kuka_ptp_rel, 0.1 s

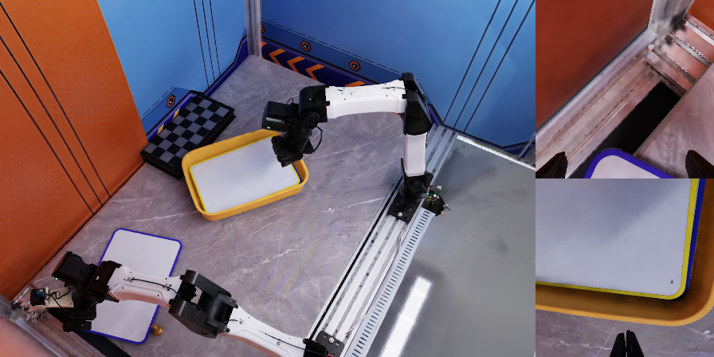R joints 31 104 95 -68 -1 69, 337 -103 154, 21 12 -97, -59 -77 -23, 0. L joints 15 147 128 -34 -20 -24, 596 521 46, 46 47 -75, 71 -71 0, 87. Camera -39 547 1175, 31 -47 -83, -84 -54 -1

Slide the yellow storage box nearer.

R: PTP_REL {A1 -0.06, A2 -0.14, A3 -0.26, A4 0.29, A5 -0.11, A6 0.02}
L: GRIP(87.9)
